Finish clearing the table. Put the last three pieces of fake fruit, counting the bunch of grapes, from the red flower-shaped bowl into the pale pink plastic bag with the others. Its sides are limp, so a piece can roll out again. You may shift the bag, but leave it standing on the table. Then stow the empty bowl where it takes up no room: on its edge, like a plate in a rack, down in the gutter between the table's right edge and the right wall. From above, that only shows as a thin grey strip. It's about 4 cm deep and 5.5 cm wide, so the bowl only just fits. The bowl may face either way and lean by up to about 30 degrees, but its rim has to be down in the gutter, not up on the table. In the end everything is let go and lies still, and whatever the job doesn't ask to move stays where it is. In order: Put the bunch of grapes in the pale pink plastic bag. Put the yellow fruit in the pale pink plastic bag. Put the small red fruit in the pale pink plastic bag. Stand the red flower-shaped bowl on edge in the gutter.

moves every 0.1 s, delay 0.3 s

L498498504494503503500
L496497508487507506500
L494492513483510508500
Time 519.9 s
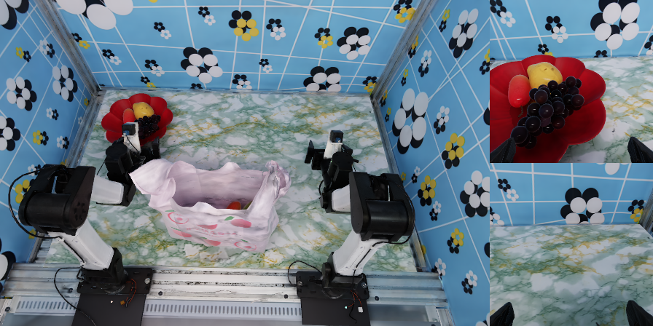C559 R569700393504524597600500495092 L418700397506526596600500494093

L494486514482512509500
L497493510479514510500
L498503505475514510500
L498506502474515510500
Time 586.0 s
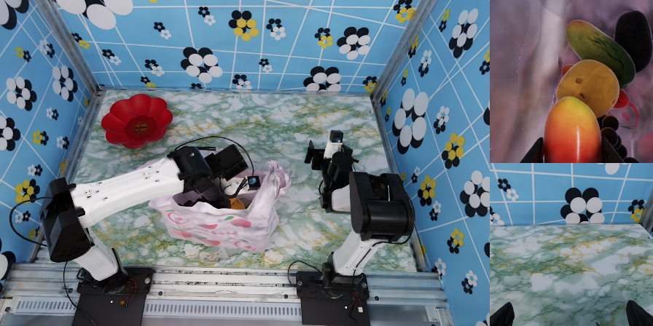C559 R569700393504524597600500495092 L486689336516597520517517403054

hold
hold
L501499501
L501499501
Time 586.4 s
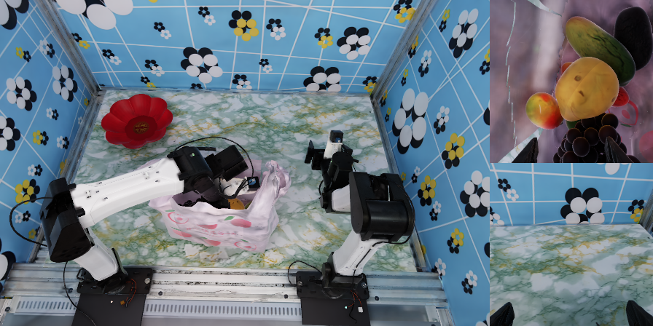C559 R569700393504524597600500495092 L485689336515597519517517403055

L501498501
L501498501
L501499501
L501499501
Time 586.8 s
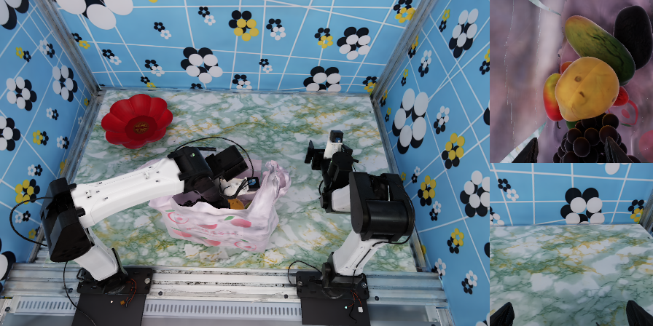C559 R569700393504524597600500495092 L485689336514597519517517403055

L501499501
L501499501
L501499501
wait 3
L500479498497499492500
L499458495493497485500
L503436496491499481500
L504422497491500481500
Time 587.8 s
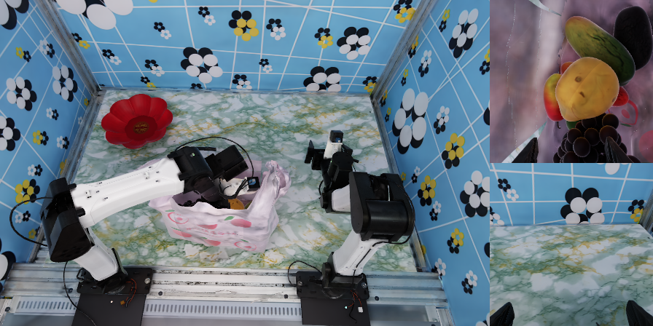C559 R569700393504524597600500495092 L485689336515597519517517403055

L503424499491498481500
L498435499489496483500
L489460501486490488500
L485476505484485490500
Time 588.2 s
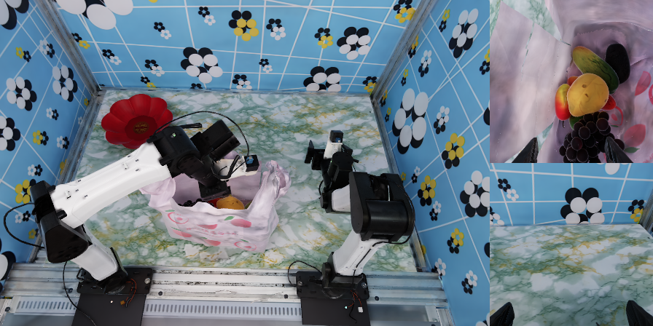C559 R569700393504524597600500495092 L490665339536592517523509403055

L483491506484481492500
L482496508484479493500
L482498509486477493500
L480498510487476493500
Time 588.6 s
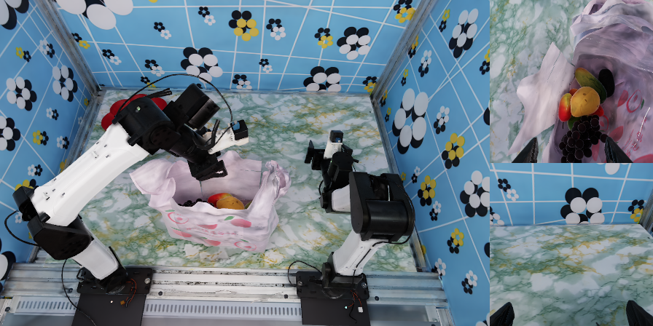C559 R569700393504524597600500495092 L486652343545588515537497407055

L479499510488475494500
L477501510489474494500
L475504509490474494500
L475506510491474494500
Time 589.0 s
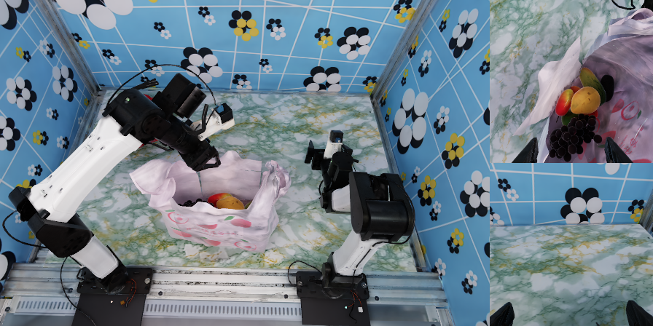C559 R569700393504524597600500495092 L480653349545588517559485421055

L475506512492474494500
L476506514494473494500
L476508515495473495500
L475510516495473496500
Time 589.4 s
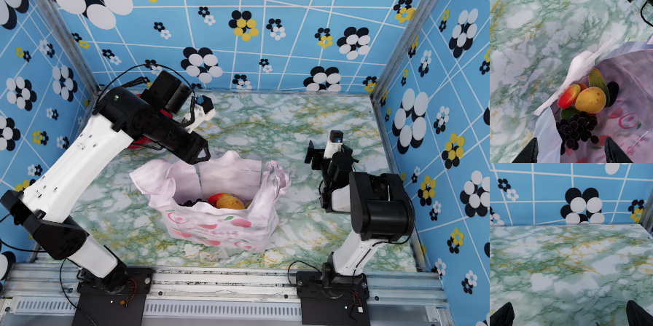C559 R569700393504524597600500495092 L472655353542589520578476441055

L474511517497472496500
L472512517497472496500
L472513516498472496500
L472512517499471495500
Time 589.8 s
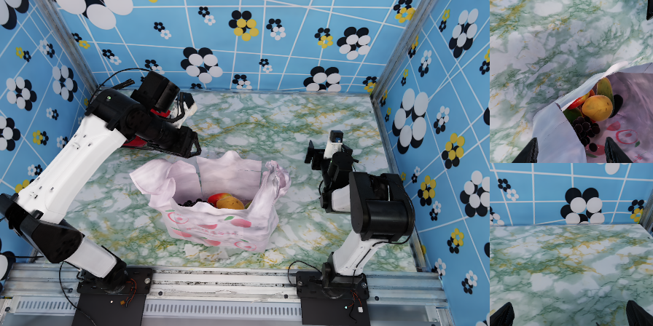C559 R569700393504524597600500495092 L465659358538589524590471466055

L472513517500471495500
L472514517501471495500
L472514517502471495500
L472514517502471495500
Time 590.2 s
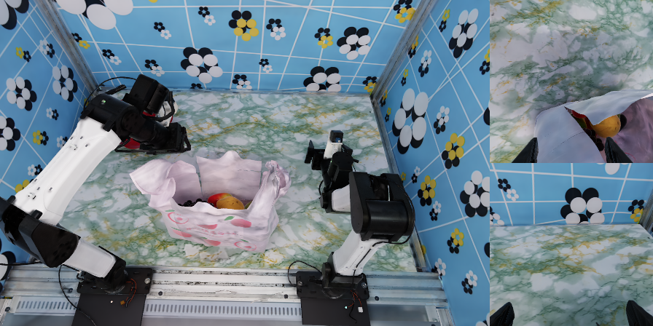C559 R569700393504524597600500495092 L457665362532590529595468495055

L471514517503471494500
L471515517504471494500
L471516516504471493500
L471515517505472493500
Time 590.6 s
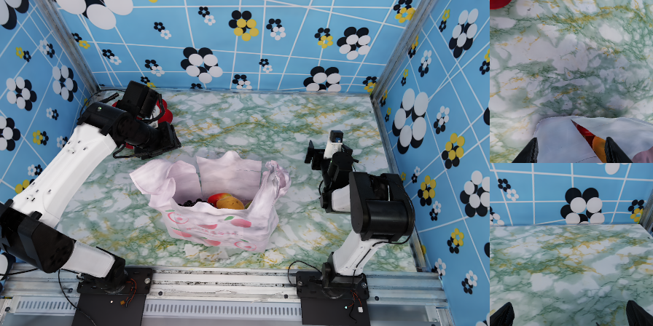C559 R569700393504524597600500495092 L449671367525590536591466522055

L471515518506471493500
L471515517506471493500
L471515517507472492500
L470515517508472492500
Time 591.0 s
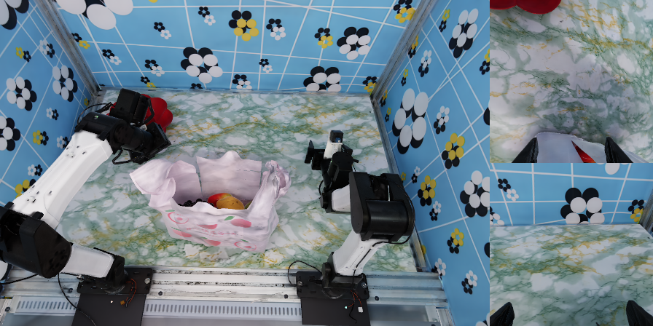C559 R569700393504524597600500495092 L440678371519589542579461547055

L469515517509472492500
L470515517509472491500
L470515517510472491500
L469515518510472490500
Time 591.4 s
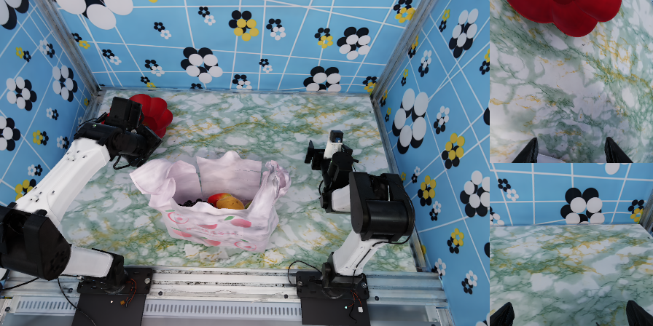C559 R569700393504524597600500495092 L432685375512587548561455565055

L468516518511473490500
L467517518512473490500
L469518517511475490500
L472517516510478491500
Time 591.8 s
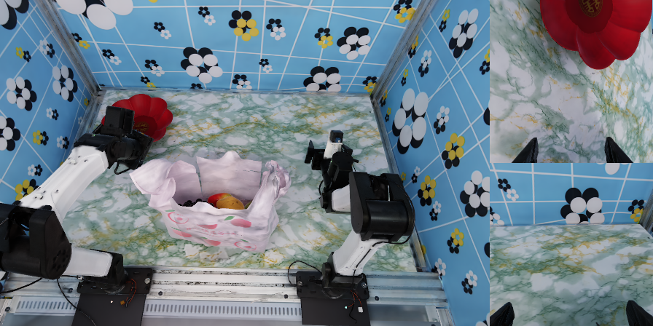C559 R569700393504524597600500495092 L423692379506584555537447577055

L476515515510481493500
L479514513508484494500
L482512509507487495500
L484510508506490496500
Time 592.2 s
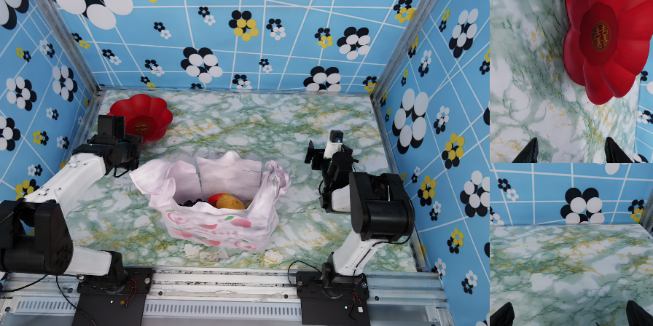C559 R569700393504524597600500495092 L415698383500579562513439578055

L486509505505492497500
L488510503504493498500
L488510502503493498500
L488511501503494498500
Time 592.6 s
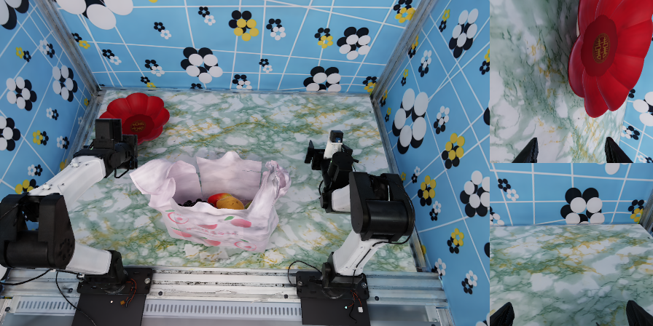C559 R569700393504524597600500495092 L411700386497576565502435576055

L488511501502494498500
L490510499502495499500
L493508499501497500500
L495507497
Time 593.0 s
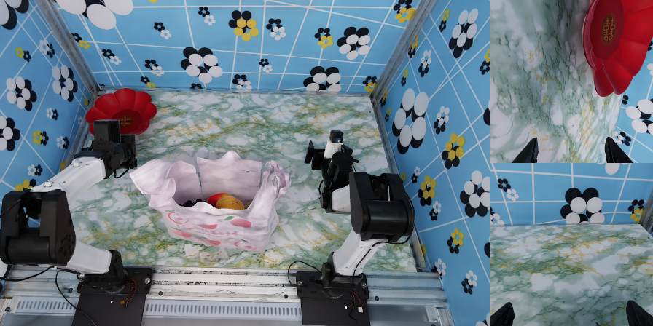C559 R569700393504524597600500495092 L409702388495574567496433574055

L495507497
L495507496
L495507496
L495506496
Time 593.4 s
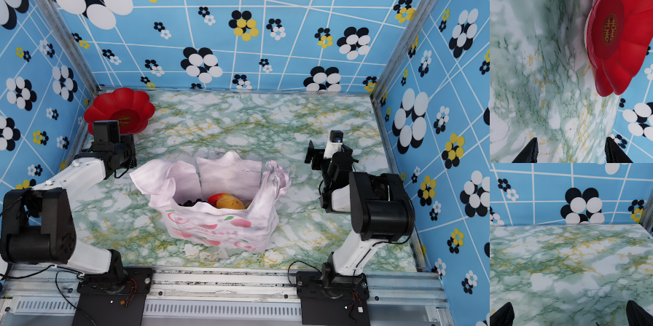C559 R569700393504524597600500495092 L409702388495573568494432573055

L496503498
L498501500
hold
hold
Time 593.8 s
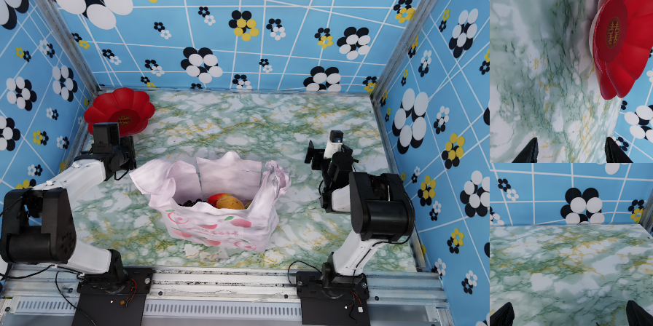C559 R569700393504524597600500495092 L408704387494573568493432573055

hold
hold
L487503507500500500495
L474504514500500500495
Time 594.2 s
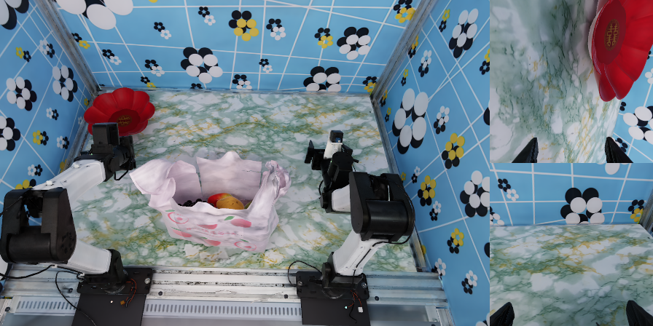C559 R569700393504524597600500495092 L407703388494573568493432573055

L465504521500500500490
L478495521502503500492
L483489528505505500495
L481491530505505500500
L475495532504504499500
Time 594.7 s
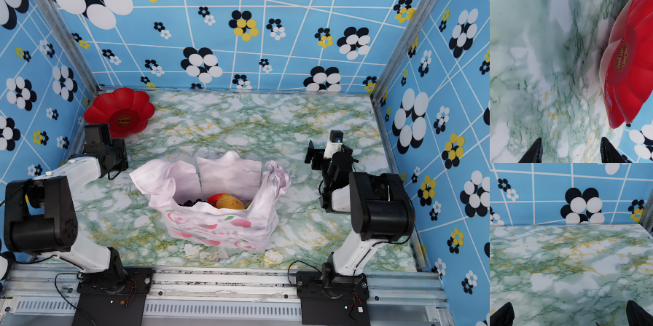C559 R569700393504524597600500495092 L396709390490576564490435576044

L481495525504503499500
L493497524504504499500
L501499524504505500500
L502502525504504500500
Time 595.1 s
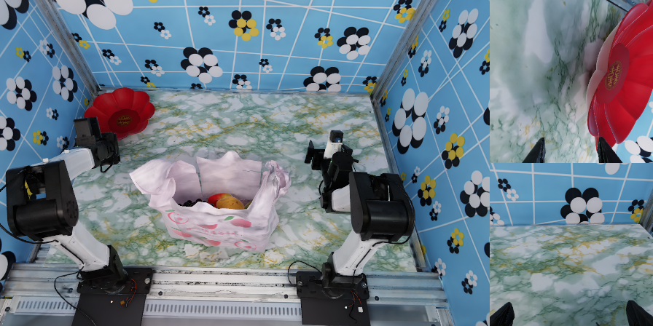C559 R569700393504524597600500495092 L388711396490576564490435575043

L502501523504504500500
L502497521505503500500
L502494521505503500500
L503493520505503500500
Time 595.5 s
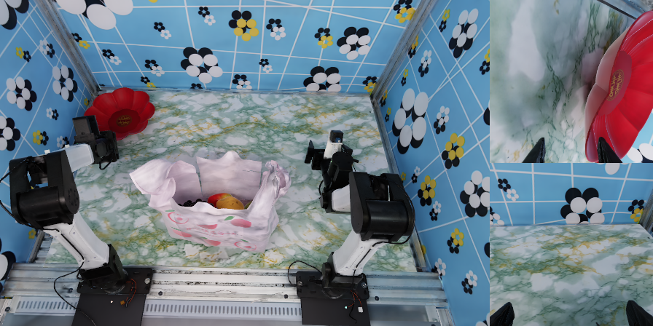C559 R569700393504524597600500495092 L388715400491576564491435576043

L503494519504503499500
L503495518504503499500
L503496517504503499500
L505494515504503499500
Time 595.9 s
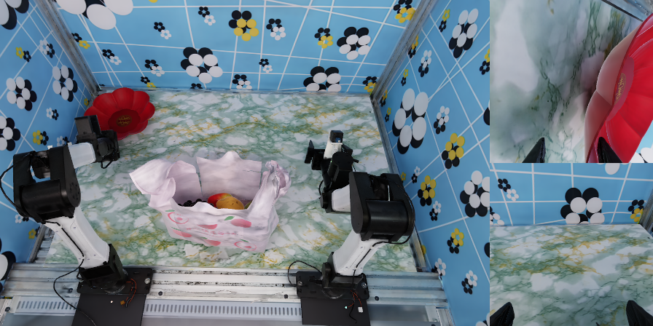C559 R569700393504524597600500495092 L387717403491575565491434575043

L505492513504503499500
L505489512504503500500
L505489512504503500500
L505490511503503499500
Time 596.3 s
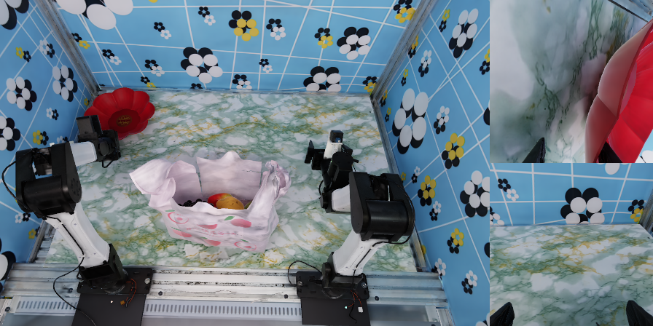C559 R569700393504524597600500495092 L387718404491575565491434575043

L504490511503503499500
L503492509503502499500
L503497504
L503501500
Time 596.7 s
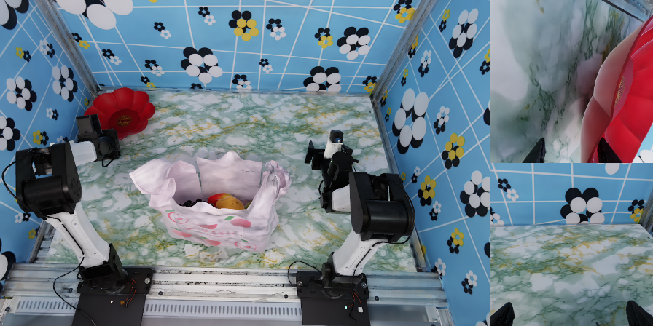C559 R569700393504524597600500495092 L387716406491574567491433573043

L502501500
hold
hold
L501501500499500500460
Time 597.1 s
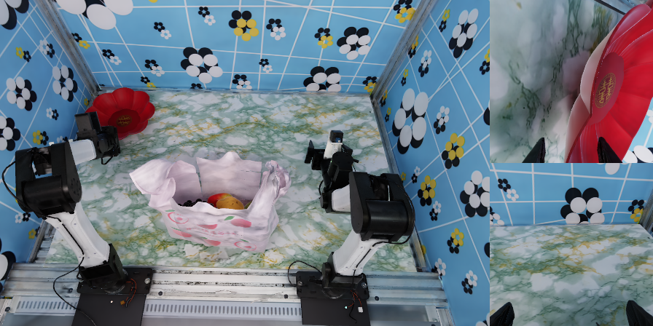C559 R569700393504524597600500495092 L387715407492573568492432573043

L501500500499500500460
L501500500500500500480
hold
hold
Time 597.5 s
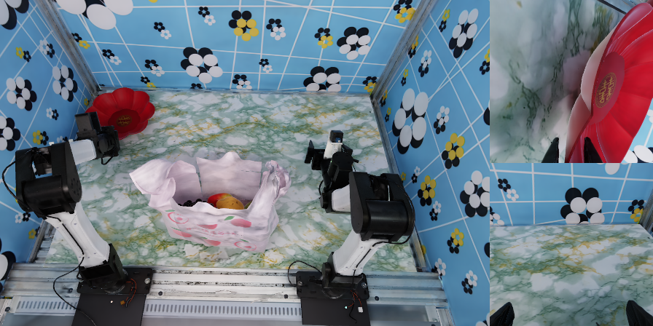C559 R569700393504524597600500495092 L387716407493573568492432573003

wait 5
R491500502494499504460 L509488497500505500498
R483500504489497508460 L518476495500510500498
R483498505488497509472 L520473495500511500498
R478497506486497512492 L531474494500516500498
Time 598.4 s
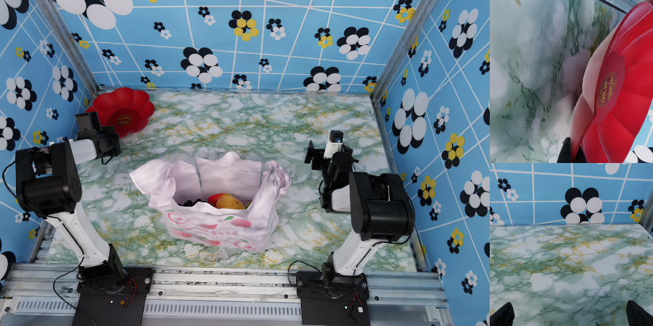C559 R569701393504526597600500495073 L387716407492573568492432573003

R474504504481496515500 L537476495502520500498
R469508503476495517500 L542477497504524501498
R467507502475495518500 L546478496505526500498
R467508500474495518500 L546480497505527500498
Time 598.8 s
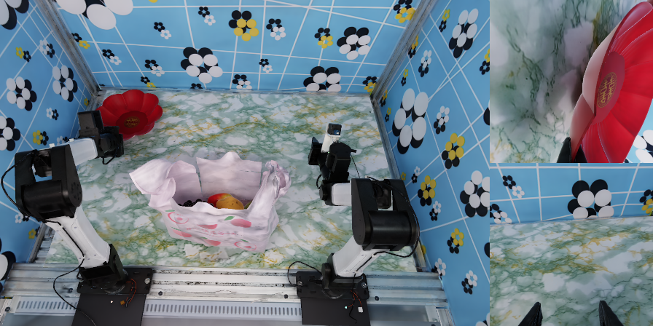C559 R563699396499536593600509498046 L396714405502576565501435576003

R466510497473495519500 L547482496505527500498
R466512496472494519500 L547483497505527500498
R466516496471494519500 L548481500505527499498
R475520493476496513500 L533480503506520499498
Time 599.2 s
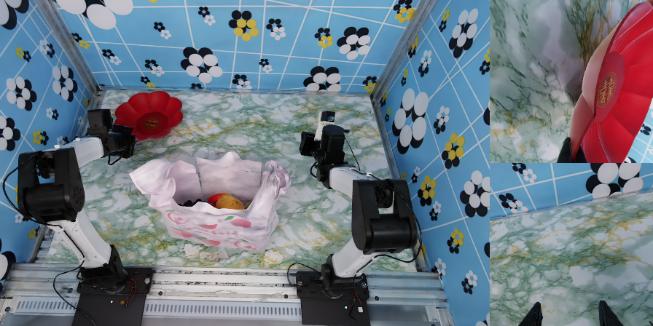C559 R554697400486551585597526500046 L410712403519577561520436574003

R474521491476496513500 L533480507507520499498
R472519491476495514500 L535484507506520499498
R476512495481496512500 L529488506504517499498
R475510496481496513500 L535491506503519498498
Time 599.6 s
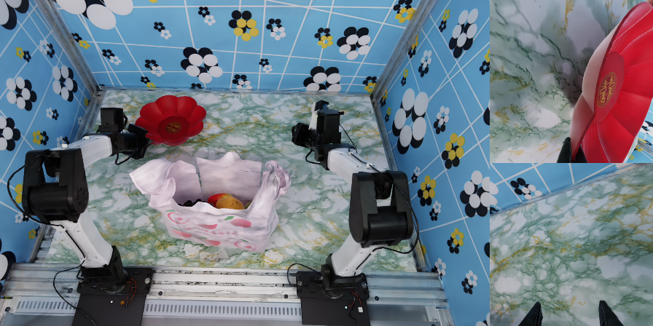C559 R546698401475564573592539498046 L423711402533576556536435567003

R473511495479495514500 L537494505502520498498
R476510496481496512500 L531494505502517498498
R474511495480495512500 L537494505503519498498
R472512493479495513500 L539494505502520498498
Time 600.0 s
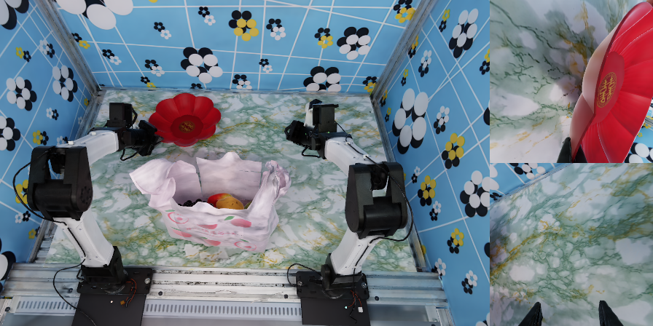C559 R540699403464571561587550494046 L433710403542575550547434558003

R475510494481495512500 L534494506502517498498
R475511493481496512500 L534496506502517497498
R477510491482496511500 L530498504502515497498
R478509493483496511500 L527499504502514497498
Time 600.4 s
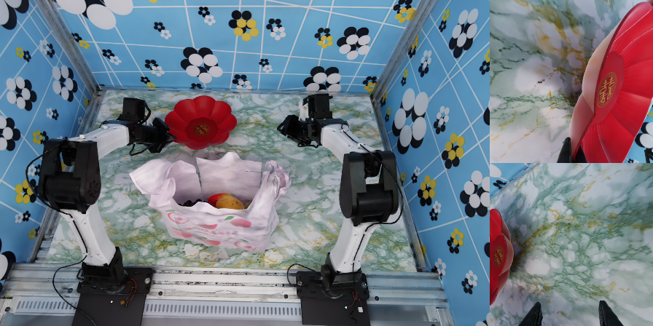C559 R533701405454574549581558489046 L445710404551575542557434549003

R480508493484496510500 L525499503501513497498
R485507492487497507500 L517495502501510497498
R486507492488497507500 L511497503502507497498
R485506492488497507500 L507500502502505497498
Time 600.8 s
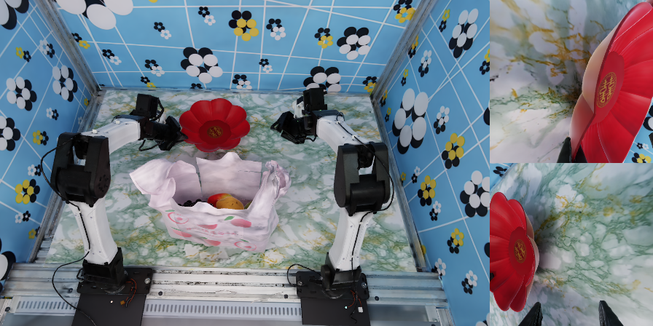C559 R528702406446574539576564484046 L453712405556575535563434541003

R485507494489497507500 L507503502502504497498
R485507494489497507500 L507504503502504497498
R486507493489497506500 L508502504502504497498
R486506494489497506500 L508504503502504497498
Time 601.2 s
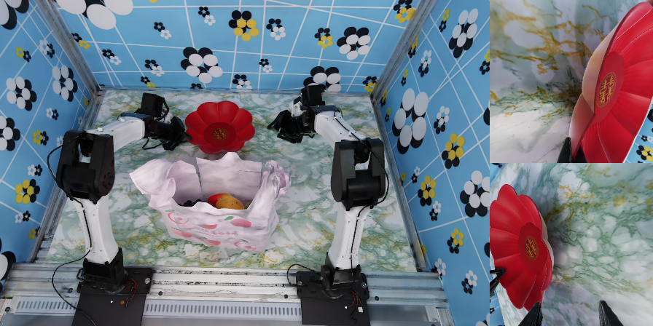C559 R526703406441574533572566481046 L455714405557575532565434538003

R486505494489497506500 L507506503501504498498
R489506493490498505500 L506505502501503498498
R492506492492498504500 L504504500
R494505491493499503500 L502504499
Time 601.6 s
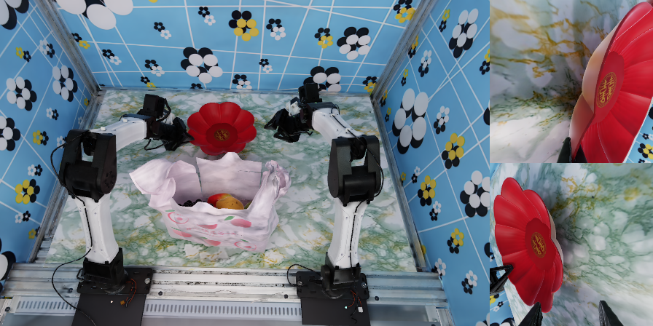C559 R523703407438573528570568478046 L457715406559574532565433535003

R494504492494499503500 L502503499
R495505493495499502500 L501503499
R495505493495498502500 L501503499
R496505494496498502500 L501503499
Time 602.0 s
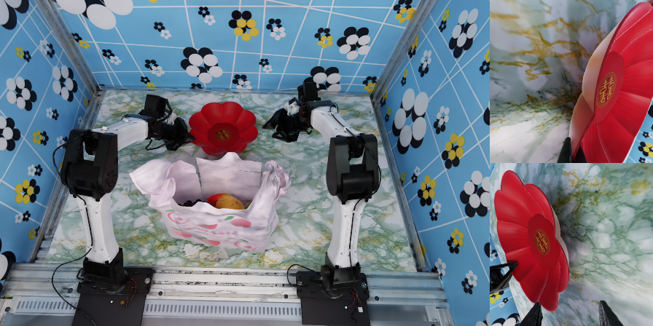C559 R522704406436572526569569477046 L458715406560574532565432534003

R497504496497499501500 L501503499
R498501498 L500502498
L500502498
L499501498
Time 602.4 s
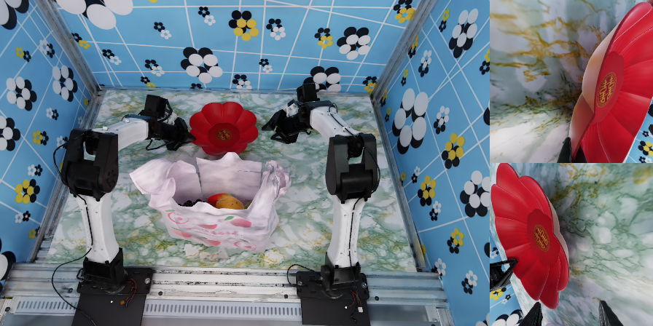C559 R521705405435572522568569474046 L458715406561573532565432533003

R500498501 L499501498
R501498502 L499501498
R501498501 L499501498
R501499501 L499501498
